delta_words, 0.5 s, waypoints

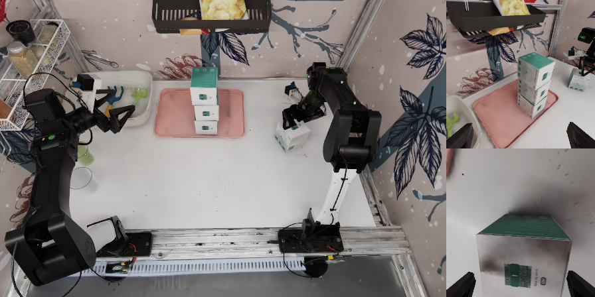R 274 752 576, -17 98 6, 89 13 44, 88. L -289 548 496, 66 19 73, 74 -2 -67, 88. Camera 867, 0 85 53, 100 -1 0

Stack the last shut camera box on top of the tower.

R left 8 down 15 near 6 tipnear 1 cw 1 open 1 L right 0 open 1
